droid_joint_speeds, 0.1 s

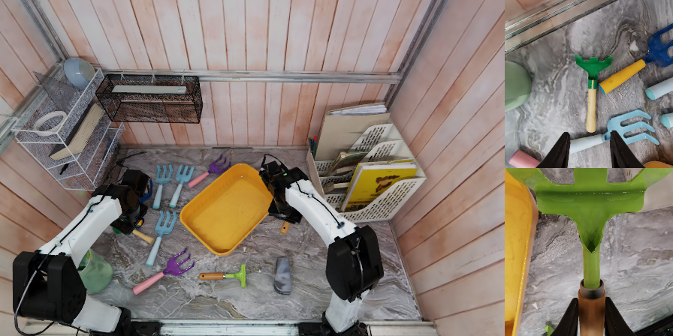R joints 27 103 88 -73 14 50, 319 -188 142, 12 -19 -97, -42 -90 13, 21. L joints -5 90 68 -61 -22 -70, 306 337 130, 17 36 -92, 91 -42 0, 38. Camera -82 -72 933, 61 1 -79, 1 -100 0

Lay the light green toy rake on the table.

[-0.08, 0.20, -0.75, 0.90, -0.08, -0.09, 1.00, 0.00, 0.00, 0.00, 0.00, 0.00, 0.00, 0.57]
